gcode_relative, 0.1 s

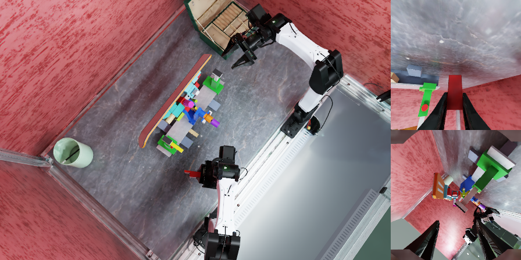R 367 -217 238, 28 87 -41, -73 -9 -68, 64. L 177 188 104, 43 30 -85, -55 84 2, 23. Camera 149 255 1323, 13 -16 -98, -77 -64 0

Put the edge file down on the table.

T1 G91 G1 X0.0 Y0.0 Z0.0 A0.0 B0.0 C0.0 S64.2
T2 G91 G1 X-0.6 Y2.2 Z-7.3 A0.4 B0.0 C-0.1 S0.0
